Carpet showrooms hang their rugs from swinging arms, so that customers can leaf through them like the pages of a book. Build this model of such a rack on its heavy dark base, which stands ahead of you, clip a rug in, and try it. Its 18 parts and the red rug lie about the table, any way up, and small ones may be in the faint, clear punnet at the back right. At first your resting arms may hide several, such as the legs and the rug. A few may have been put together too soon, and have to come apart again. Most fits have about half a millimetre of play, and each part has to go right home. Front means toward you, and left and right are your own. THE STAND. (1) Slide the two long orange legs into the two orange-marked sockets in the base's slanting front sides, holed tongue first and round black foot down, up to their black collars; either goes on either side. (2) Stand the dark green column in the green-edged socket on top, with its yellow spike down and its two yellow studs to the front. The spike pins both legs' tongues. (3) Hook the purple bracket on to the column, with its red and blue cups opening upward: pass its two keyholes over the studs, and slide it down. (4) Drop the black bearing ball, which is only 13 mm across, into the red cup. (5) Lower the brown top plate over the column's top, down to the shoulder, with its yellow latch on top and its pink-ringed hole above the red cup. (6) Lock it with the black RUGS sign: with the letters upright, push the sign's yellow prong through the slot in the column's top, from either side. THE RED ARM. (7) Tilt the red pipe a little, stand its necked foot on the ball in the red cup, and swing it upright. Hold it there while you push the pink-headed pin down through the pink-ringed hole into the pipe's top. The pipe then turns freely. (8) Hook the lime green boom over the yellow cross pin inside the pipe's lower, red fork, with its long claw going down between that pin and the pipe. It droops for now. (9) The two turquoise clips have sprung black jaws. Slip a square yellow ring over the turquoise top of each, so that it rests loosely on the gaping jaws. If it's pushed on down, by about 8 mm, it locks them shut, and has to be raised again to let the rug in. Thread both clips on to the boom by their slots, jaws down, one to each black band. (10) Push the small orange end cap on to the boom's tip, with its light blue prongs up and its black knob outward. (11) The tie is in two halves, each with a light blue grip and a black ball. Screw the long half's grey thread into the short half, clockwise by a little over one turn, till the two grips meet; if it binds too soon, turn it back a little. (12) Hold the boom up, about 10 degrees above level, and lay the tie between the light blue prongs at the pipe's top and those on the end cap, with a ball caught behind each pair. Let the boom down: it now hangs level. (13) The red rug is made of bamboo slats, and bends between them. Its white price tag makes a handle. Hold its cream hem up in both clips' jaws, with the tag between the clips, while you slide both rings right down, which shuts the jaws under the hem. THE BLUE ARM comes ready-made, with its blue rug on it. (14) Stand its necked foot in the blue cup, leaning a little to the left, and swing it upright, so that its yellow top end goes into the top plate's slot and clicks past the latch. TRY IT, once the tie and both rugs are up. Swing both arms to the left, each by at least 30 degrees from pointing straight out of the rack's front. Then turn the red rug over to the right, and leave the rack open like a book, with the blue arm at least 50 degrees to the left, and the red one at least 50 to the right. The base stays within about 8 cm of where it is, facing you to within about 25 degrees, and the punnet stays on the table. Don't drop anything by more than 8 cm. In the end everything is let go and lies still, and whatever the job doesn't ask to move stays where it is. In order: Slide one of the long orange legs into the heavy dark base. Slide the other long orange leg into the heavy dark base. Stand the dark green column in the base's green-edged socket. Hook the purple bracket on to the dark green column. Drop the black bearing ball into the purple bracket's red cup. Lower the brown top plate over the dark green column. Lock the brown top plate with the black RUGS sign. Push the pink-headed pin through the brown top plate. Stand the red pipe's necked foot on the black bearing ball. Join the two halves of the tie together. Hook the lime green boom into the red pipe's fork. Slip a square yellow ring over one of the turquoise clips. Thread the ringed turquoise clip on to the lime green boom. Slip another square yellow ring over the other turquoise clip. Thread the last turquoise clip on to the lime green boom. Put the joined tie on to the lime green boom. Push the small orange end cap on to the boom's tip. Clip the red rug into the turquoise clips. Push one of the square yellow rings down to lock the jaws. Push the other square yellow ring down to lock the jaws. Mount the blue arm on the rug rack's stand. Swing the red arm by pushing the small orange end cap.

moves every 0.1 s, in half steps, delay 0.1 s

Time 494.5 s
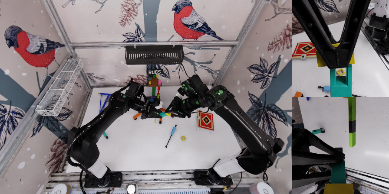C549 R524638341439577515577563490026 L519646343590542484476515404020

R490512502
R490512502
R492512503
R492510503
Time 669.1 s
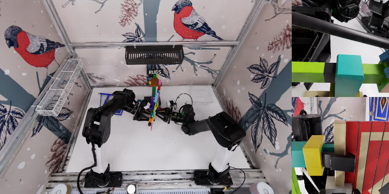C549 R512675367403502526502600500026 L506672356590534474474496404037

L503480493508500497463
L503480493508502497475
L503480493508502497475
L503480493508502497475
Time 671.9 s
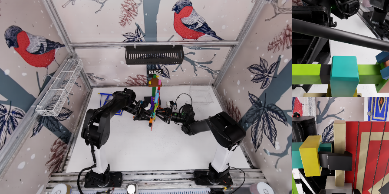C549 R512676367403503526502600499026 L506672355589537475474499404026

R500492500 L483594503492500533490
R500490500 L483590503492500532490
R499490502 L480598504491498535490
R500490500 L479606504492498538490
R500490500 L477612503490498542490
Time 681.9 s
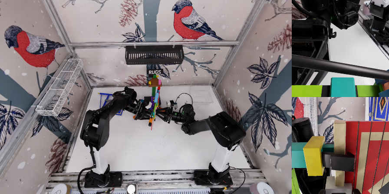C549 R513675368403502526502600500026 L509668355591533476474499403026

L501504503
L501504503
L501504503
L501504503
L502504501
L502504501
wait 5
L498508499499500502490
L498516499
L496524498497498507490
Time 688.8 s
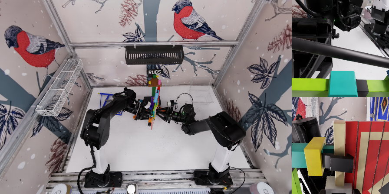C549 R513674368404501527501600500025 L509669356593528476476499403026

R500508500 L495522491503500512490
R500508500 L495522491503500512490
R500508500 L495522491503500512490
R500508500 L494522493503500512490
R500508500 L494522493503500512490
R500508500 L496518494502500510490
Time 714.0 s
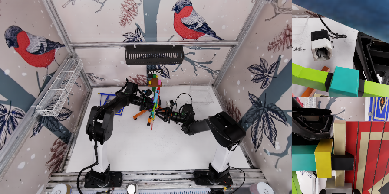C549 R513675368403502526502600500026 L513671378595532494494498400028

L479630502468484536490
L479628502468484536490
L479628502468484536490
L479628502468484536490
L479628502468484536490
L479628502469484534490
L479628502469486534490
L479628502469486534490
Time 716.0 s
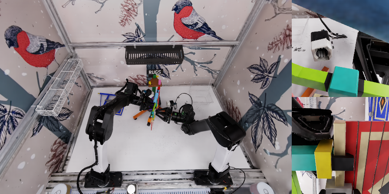C549 R513675368403502526502600499025 L514671378595532494494498400028

L496522500495500502490
L498510499499502497490
L498510499498502499514
L496512500498502499511
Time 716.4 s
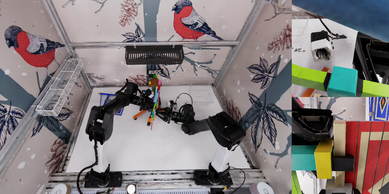C549 R513675368403502526501600499025 L514670378595531494494499400028

L496512500498500499510
R500506500 L496512500
R500506500 L497512501
R500506500 L497512501
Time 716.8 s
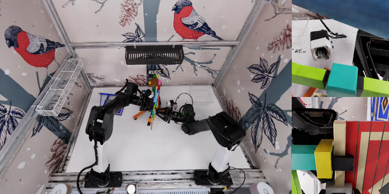C549 R513674368403501526501600500025 L514671378595531494493500400039

R500506500 L487508501
R500506500 L475504502
R500504500 L462498502
L456494504
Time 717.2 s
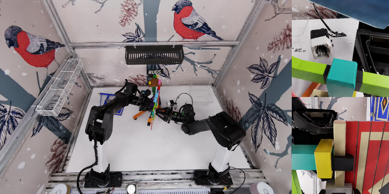C549 R513675368403501526501600500025 L512671378595531494494499400039

L466490502
L475482502
L483482499502506496500
L484480502502506496500
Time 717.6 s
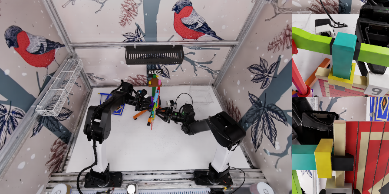C549 R513675368403501526501600501025 L506671378594533495495497400039

L483482503500504496500
L484490502
L482496501495504496500
L484494502497504497500
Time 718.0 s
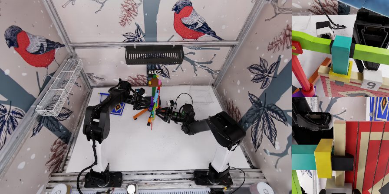C549 R513675368403501526501600500026 L503669378594533495495499400039

L489494504
L497496503498502495500
L501500503496502494500
L503500503496502494500
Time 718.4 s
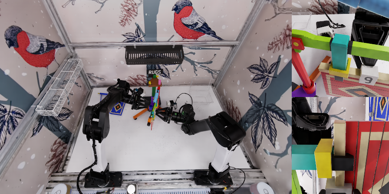C549 R513675368403502526502600500026 L501668378594533494494499400039

L503500503496502494500
L503500503496502494500
L501502503
L500500504
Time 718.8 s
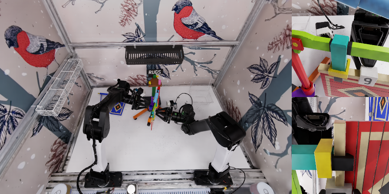C549 R513675368403502526502600500026 L501668378595532493494498400039

L500496504
L499494502
hold
hold
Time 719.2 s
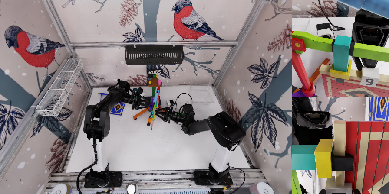C549 R513675368403502526502600500026 L501668379595530493493498400039

hold
R500500500500500500514 L473494486498488510500
R500498500500500500512 L448488474496478518500
R500498500500500500511 L443486470497476521500
L434476470502470525500
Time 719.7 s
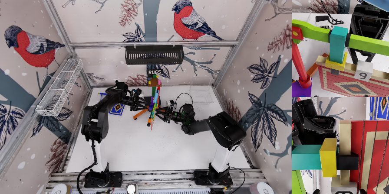C549 R513674368403501526501600501037 L497669376594533496498494400039

R500510500 L432482467500464529500
R500512500 L444498473496470524500
R518512495 L439508479495466526500
R535514491 L434518486493462530500
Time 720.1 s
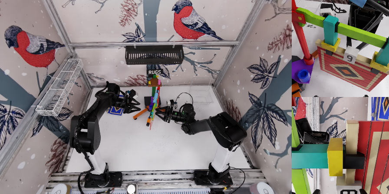C549 R513673368403501526501600501037 L488665371590542509513495401039

R558512482 L422536483488454532500
R574510472 L415534488488452532500
R552504473 L416538502488450532500
R523502478 L414544512486450531500
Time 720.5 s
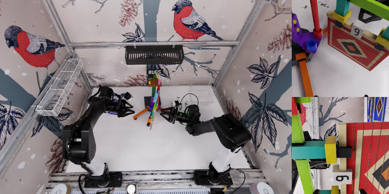C549 R522674367404502529502600500037 L477669368581554523532491406039

R504504482 L413548522485448528500
R499508482 L411548528485448528500
R500508485 L435532523492460523500
R500508489 L436530530493462521500
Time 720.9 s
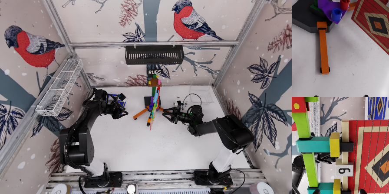C549 R524674366404501527501600500037 L464676370568565534554488417039

R501504494 L431532537491462520500
L434532534492464518500
L430536543492464518500
L426534552492462518500
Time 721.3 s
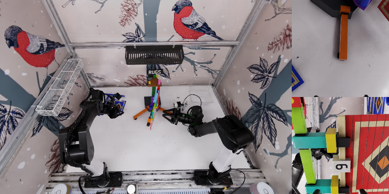C549 R524675365403501526501600500037 L456680374557572539567487426039

L426530557494462519500
L421528563495462520500
L419526562496462518500
L415526567496462518500
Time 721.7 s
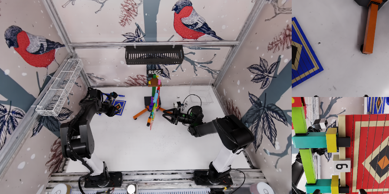C549 R524675365403501526501600500037 L446686380547578542578487438039

L434518549500470515500
L436518550500470515500
L432520553499470517500
L418524564499466517500
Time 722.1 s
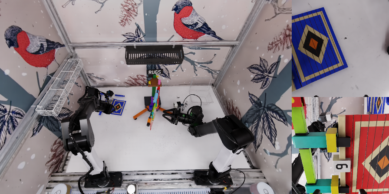C549 R524675365403501526501600500037 L438690387537581545585489449039

L431520550500470515500
L430520548500470515500
L428522549500468515500
L419524558502468516500
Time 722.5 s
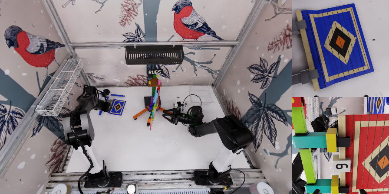C549 R524675365403501526501600500037 L429695394528584546591491460039

L429522547500470515500
L436518539501474513500
L444512536502476514500
L447510535503478512500
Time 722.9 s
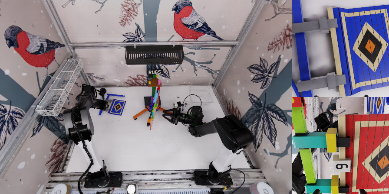C549 R524675365403501526501600500037 L420699399520586547595494470039

L451510531503480512500
L455508528503482512500
L461506524504484511500
L465504524504484511500
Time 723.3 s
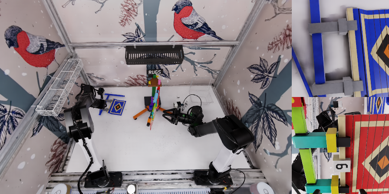C549 R524675365403501526501600500037 L416702402515587547597496476039

L465504524504484511500
L465504524504484511500
L465504524504486511500
L469502519502486510500
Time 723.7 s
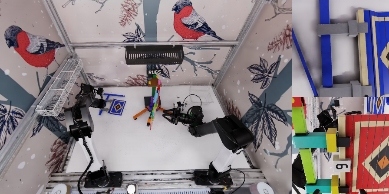C549 R524675365403501526501600500037 L413703404513587547598497479039

L473498516503488508500
L479496512503490508500
L480498511503492508500
L482498510503492508500
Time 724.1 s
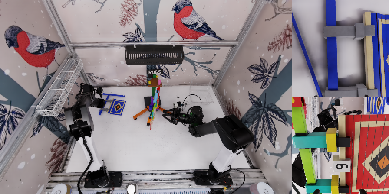C549 R524675365403501526501600500037 L412703405511587547598498480039

L482498510503492508500
L485498509504492506500
L488498508503494503500
L493500506
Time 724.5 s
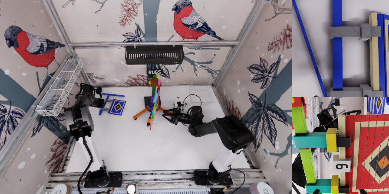C549 R524675365403501526501600500037 L410703405508587548599500483039

L497500503
hold
hold
hold
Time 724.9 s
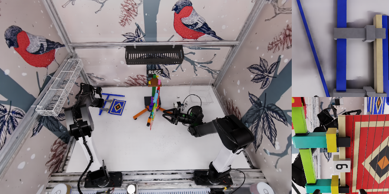C549 R524675365403501526501600500037 L410703406507587549599501485039

L506522516502502501500
L509540528
L510548531
L512546527
L514532526
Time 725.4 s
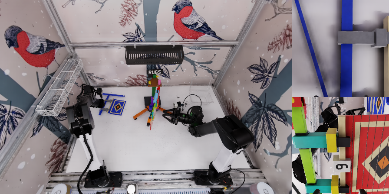C549 R524675365403501526501600500037 L408709409506587548599501485039

L516520527
L515516524
L514510517
L514512513
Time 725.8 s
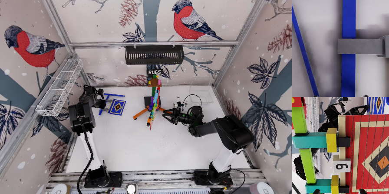C549 R524675365403501526501600500037 L409713412506587549599501485039

L515514511
L516520509
L515522507
L514522502
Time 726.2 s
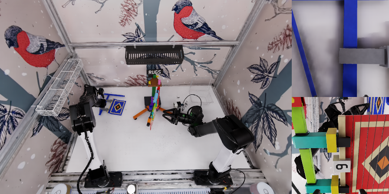C549 R524675365403501526501600500037 L409714414506586551599502485039

L514522498495504498500
L512518497
L511512496
L510510493
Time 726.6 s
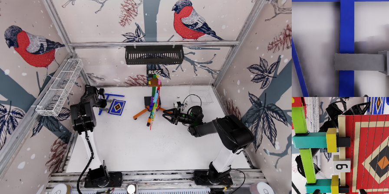C549 R524675365403501526501600500037 L410715415506586551599502485039

L510508492
L509506491496502500461
L508504488496502500461
L507504490496502500483
